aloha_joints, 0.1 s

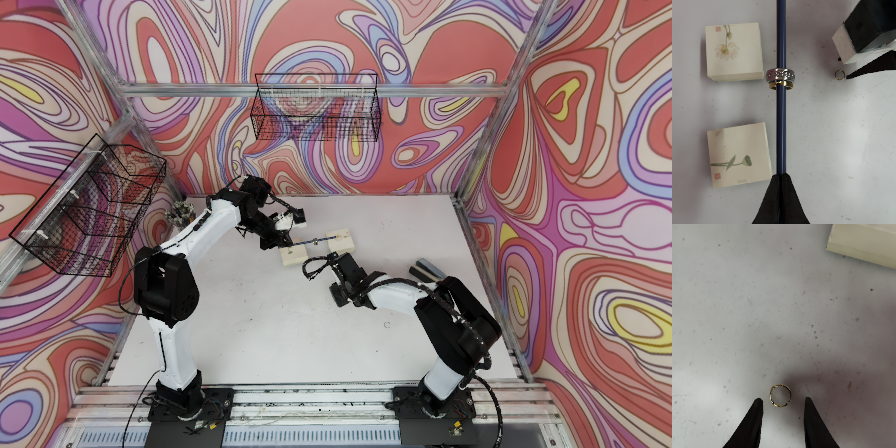R joints 40 96 48 -12 5 8, 305 -78 38, 45 25 -86, 49 -87 1, 31. L joints -20 116 104 -63 29 58, 397 81 157, 7 -53 -85, -99 -15 2, 5. Camera -120 -60 878, 63 0 -77, -1 -100 0
[-0.353, 2.020, 1.822, -1.093, 0.503, 1.008, 0.05, 0.693, 1.670, 0.842, -0.206, 0.090, 0.141, 0.34]

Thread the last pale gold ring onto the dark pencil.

[-0.353, 2.020, 1.822, -1.093, 0.503, 1.008, 0.00, 0.693, 1.670, 0.842, -0.208, 0.090, 0.144, 0.33]
